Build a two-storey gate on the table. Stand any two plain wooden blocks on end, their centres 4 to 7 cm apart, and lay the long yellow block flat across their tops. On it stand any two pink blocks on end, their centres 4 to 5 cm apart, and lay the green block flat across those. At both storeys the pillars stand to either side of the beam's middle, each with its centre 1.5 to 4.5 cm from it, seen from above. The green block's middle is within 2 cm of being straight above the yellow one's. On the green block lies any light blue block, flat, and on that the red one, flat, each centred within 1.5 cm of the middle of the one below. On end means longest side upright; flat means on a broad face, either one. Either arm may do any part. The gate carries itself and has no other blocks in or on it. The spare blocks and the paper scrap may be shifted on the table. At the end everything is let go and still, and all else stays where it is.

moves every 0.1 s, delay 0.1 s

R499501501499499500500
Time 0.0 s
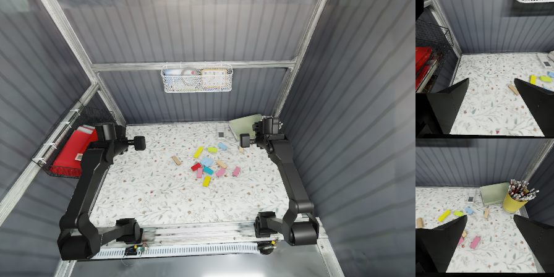C551 R554650376495565576600498507086 L403646370496561579600502504086

R495505505496498499500
R490512509492496497500
R483518513488493495500
R479523516485491494500
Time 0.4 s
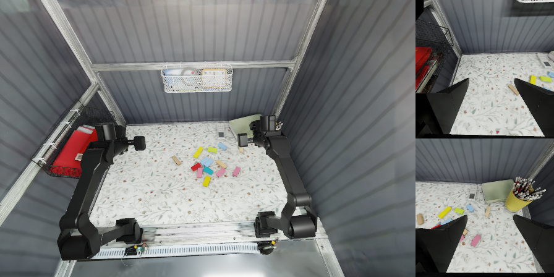C551 R551654379494570571599497512086 L403646370496561579600502504086

R475528516483489493500
R470534516481487492500
R467540514479486490500
R464542511478484490500
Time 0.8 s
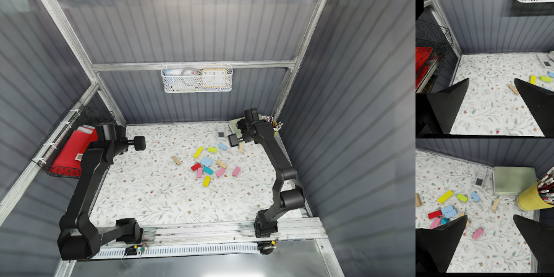C551 R540666384492586550595491530086 L403646370496561579600502504086

R464545507478484489500
R465547503479484489500
R466546499480484489500
R468544496481484490500
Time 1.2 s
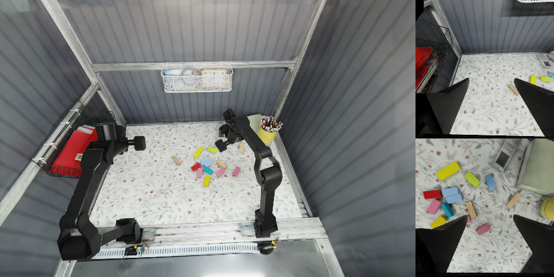C551 R525684386498598521584490554086 L403646370496561579600502504086

R473541493482485490500
R477535491485487492500
R482529491488489493500
R486521493491492495500
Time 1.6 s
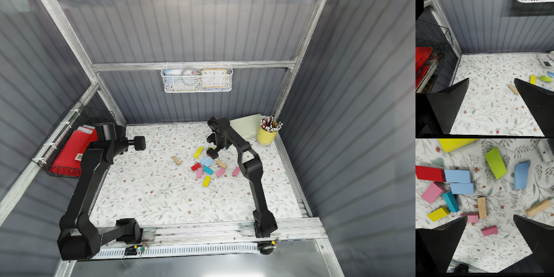C551 R515700382509600498570495572086 L403646370496561579600502504086

R493512495495496497500
R498505498
hold
hold
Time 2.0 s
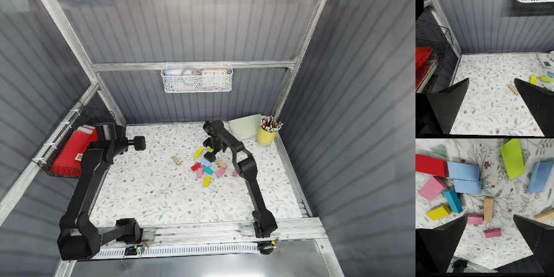C551 R512704380513599492565497576086 L403646370496561579600502504086

hold
hold
R499504501498501499460
R498509502496501498460
R498512502496501498469
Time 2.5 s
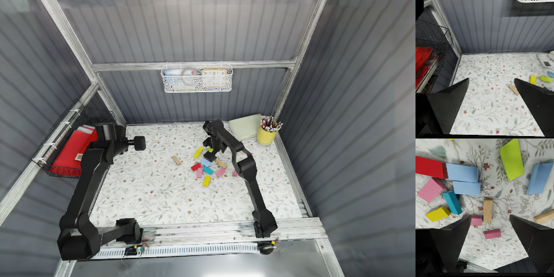C551 R512705381514599491566498575061 L403646370496561579600502504086

R498514501497501498490
R499511502498501499508
R498512501
R500513501
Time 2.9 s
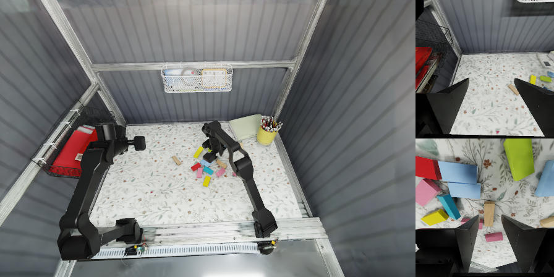C551 R512710381516598487566499575040 L403646370496561579600502504086

R500515501
R500511501
R499511500
R499512500
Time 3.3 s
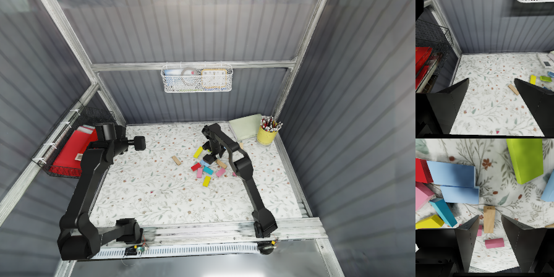C551 R512715381516598487567499575040 L403646370496561579600502504086

R500511500
R500509500
R500505500
R500504500
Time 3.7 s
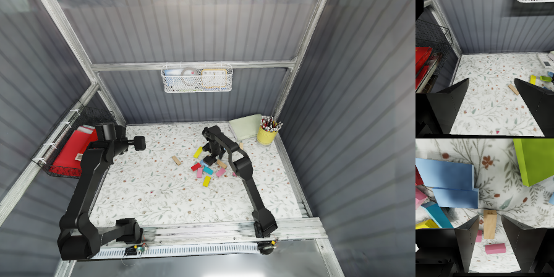C551 R512719381516598487567499575040 L403646370496561579600502504086

R499501500500500500475
R500501500500500500475
R500500500500500500488
R500500501500500500495
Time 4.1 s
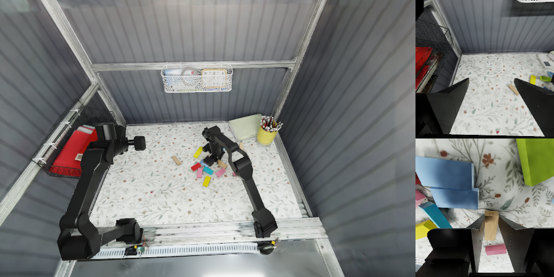C551 R512720381516598487567499575020 L403646370496561579600502504086

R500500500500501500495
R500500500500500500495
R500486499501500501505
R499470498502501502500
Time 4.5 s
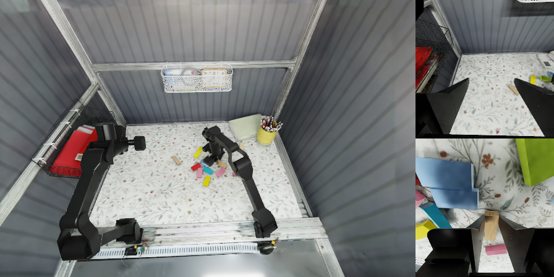C551 R512719381516598487567499574020 L403646370496561579600502504086

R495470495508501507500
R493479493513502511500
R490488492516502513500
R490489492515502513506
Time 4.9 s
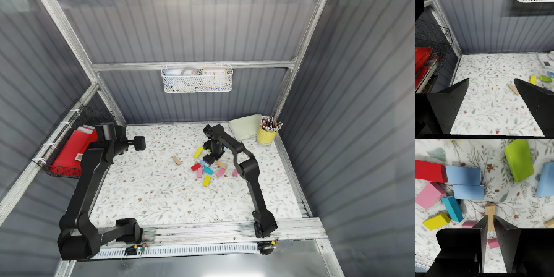C551 R510710379506600498568497573013 L403646370496561579600502504086

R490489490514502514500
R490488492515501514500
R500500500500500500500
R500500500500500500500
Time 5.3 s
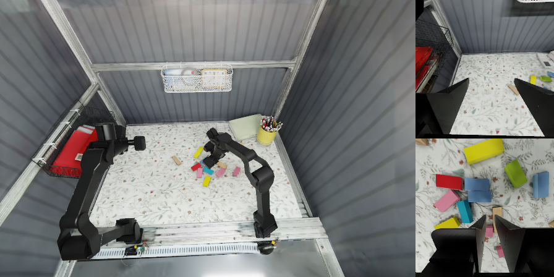C551 R505706377488598516571497571015 L403646370496561579600502504086

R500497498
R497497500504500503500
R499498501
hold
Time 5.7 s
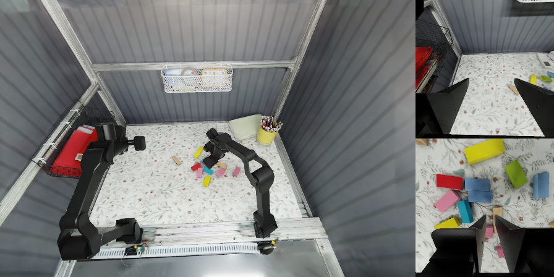C551 R506706375489598516570496571015 L403646370496561579600502504086

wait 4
R501500501499500499500
R501501503497499497500
R503503505494498493500
R504506507491496490500
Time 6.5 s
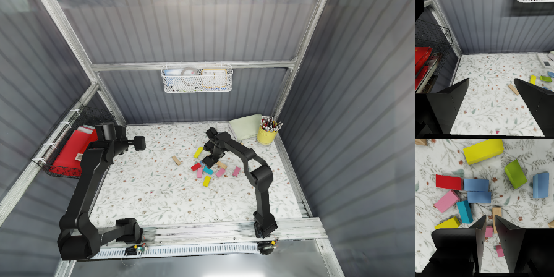C551 R507706376491599514570497571015 L403646370496561579600502504086

R505506507490496489500
R506506506489495489500
R507506504489495489500
R507506502490496490500
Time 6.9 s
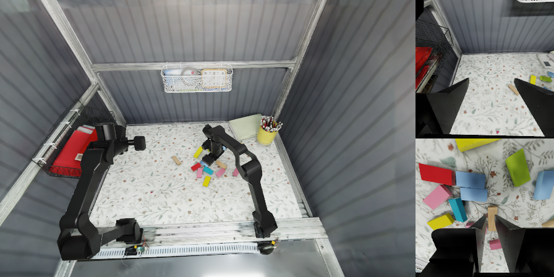C551 R509708379507600498564497577015 L403646370496561579600502504086

R506505501492497492500
R504503500495498495500
R502502500498498498500
hold
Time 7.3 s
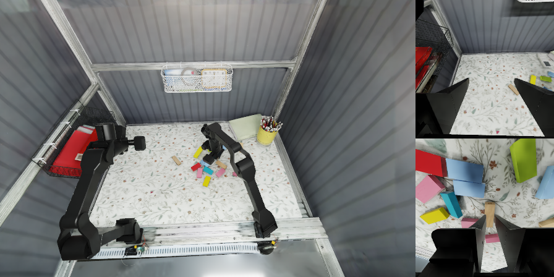C551 R511709380515598491562498579015 L403646370496561579600502504086

hold
hold
hold
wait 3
R501506500498502500525
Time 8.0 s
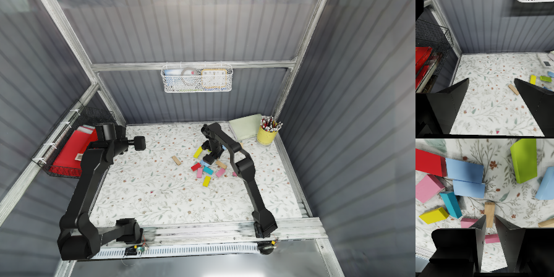C551 R511709380515598491561498579015 L403646370496561579600502504086

R501512500497504499525
R501510500498503499513
R500510501499502499500
R500512501499502500500
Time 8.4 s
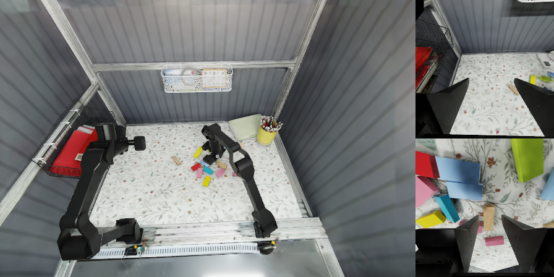C551 R511713380516598488564499577041 L403646370496561579600502504086

R500510499
R499508500
R500508500
R500508500
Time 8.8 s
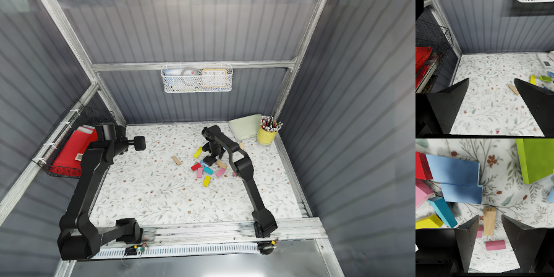C551 R511717380516598487565499576041 L403646370496561579600502504086

R500507501
R499505500
R500504500
R499502500500500500474
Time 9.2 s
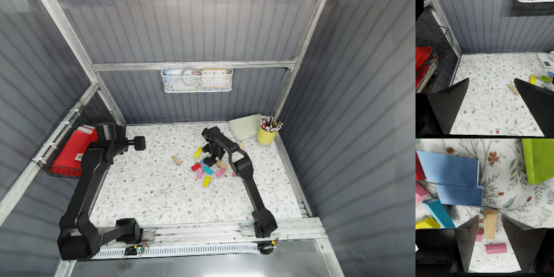C551 R511719380516598487565499576041 L403646370496561579600502504086

R500501500500500500474
R500500500500500500489
R499500500500500500495
R500500500500500500495
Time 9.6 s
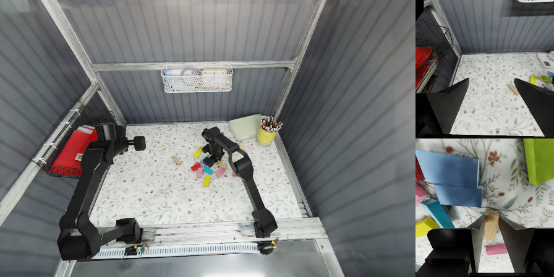C551 R511719380516598487565499576020 L403646370496561579600502504086

R500500501500500500495
R500485499501500501505
R499471498502501502500
R495471495508501507500
R492479493513502511500
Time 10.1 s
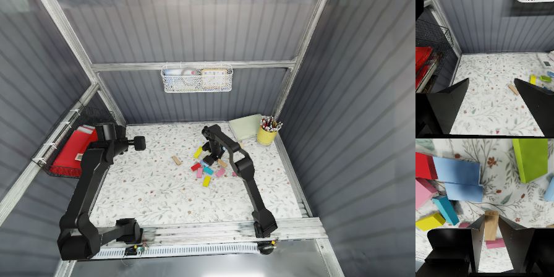C551 R511711379512599491565498576021 L403646370496561579600502504086

R490488491515502513500
R490489491515502514500
R490489492515502514500
R490489492515501514500
